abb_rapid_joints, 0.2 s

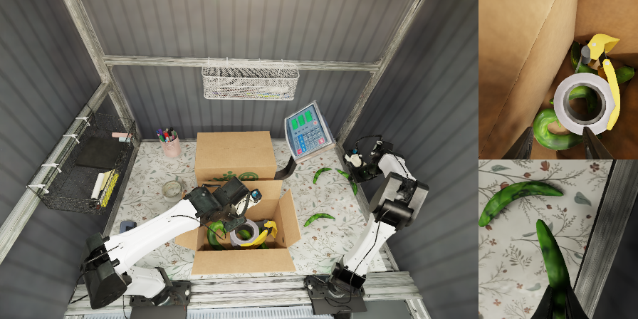R joints -31 120 96 -52 -13 -44, 418 -501 89, 32 8 -94, 27 -96 1, 13. L joints -53 79 71 -55 -2 11, 200 42 200, 29 -34 -89, -89 -45 -11, 51. Camera -120 69 897, 63 -5 -77, -4 -100 3
T_ROB_R: MoveAbsJ [-30.7,119.5,96.1,-51.8,-13.1,-44.0], vmax, fine, tool0;
T_ROB_R: g_MoveTo 13.2;
T_ROB_L: MoveAbsJ [-53.4,78.8,70.7,-55.0,-1.8,11.0], vmax, fine, tool0;
T_ROB_L: g_MoveTo 51.1;

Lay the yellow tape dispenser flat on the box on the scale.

T_ROB_R: MoveAbsJ [-30.8,119.9,96.1,-52.0,-13.1,-44.1], vmax, fine, tool0;
T_ROB_R: g_MoveTo 0.0;
T_ROB_L: MoveAbsJ [-54.1,79.7,69.5,-50.4,-1.6,12.9], vmax, fine, tool0;
T_ROB_L: g_MoveTo 51.7;
